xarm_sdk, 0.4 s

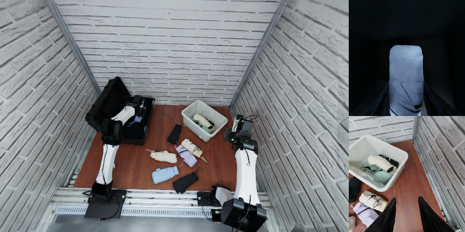R 296 -392 250, 66 -19 -73, -26 -96 1, 45. L 609 225 36, 53 7 -85, -12 -98 -16, 61. Camera -120 -50 915, 63 -1 -78, 2 -100 3
right.set_servo_cartesian([296.2, -391.8, 250.2, 179.5, -43.3, -15.0])
right.set_gripper_position(405)
left.set_servo_cartesian([608.7, 225.3, 35.7, -169.5, -30.5, -12.5])
left.set_gripper_position(551)

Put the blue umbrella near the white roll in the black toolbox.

right.set_gripper_position(411)
left.set_servo_cartesian([612.7, 237.8, 40.1, -168.0, -31.0, -11.3])
left.set_gripper_position(550)
